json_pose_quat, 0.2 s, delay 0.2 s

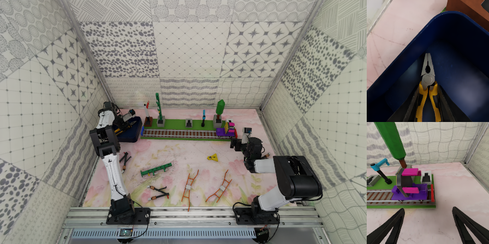R 394 -297 96, 92 2 -39, 0 -100 -5, 92. L 553 437 22, 38 -24 -89, -74 -66 -13, 36. Camera -135 44 878, 64 0 -76, 0 -100 0
{"right": {"position": [0.394, -0.297, 0.096], "rotation": [0.022, -0.834, 0.013, -0.552], "gripper": 0.092}, "left": {"position": [0.553, 0.437, 0.022], "rotation": [0.030, 0.882, -0.411, 0.228], "gripper": 0.036}}

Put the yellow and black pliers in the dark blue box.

{"right": {"position": [0.394, -0.297, 0.097]}, "left": {"position": [0.568, 0.443, 0.022], "rotation": [-0.003, 0.873, -0.419, 0.249], "gripper": 0.000}}
